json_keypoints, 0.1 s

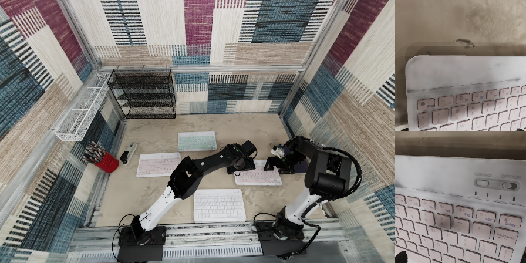R 276 -356 44, 0 35 -94, -6 -94 -35, 93. L 293 -188 46, 14 -37 -92, 1 -93 37, 93. Camera -114 66 884, 63 -2 -78, -3 -100 0
{"right": {"points": [276.0, -398.3, 156.5, 279.5, -303.5, 63.7, 273.0, -409.5, 24.3]}, "left": {"points": [275.4, -144.1, 156.5, 293.0, -240.7, 67.4, 292.3, -135.9, 25.1]}}

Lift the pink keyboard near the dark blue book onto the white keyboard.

{"right": {"points": [277.8, -387.4, 195.6, 282.4, -285.7, 110.4, 277.7, -388.4, 62.9]}, "left": {"points": [267.8, -161.4, 203.2, 284.3, -267.4, 125.2, 287.3, -167.5, 72.1]}}
